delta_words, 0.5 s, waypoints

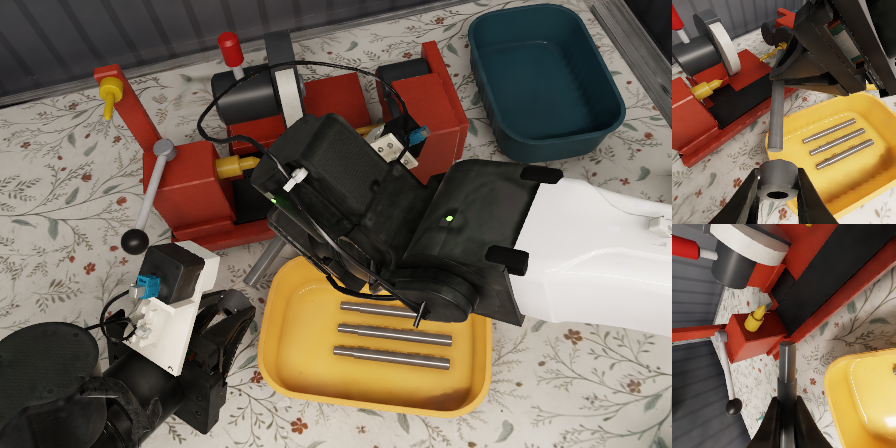R -68 445 250, -46 70 55, 62 69 -37, 12. L -130 445 155, 44 49 75, 86 1 -51, 28. Camera 625, -7 88 47, 100 8 0

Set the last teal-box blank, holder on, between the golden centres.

R right 0 close 12 L right 4 away 12 cw 1 close 13
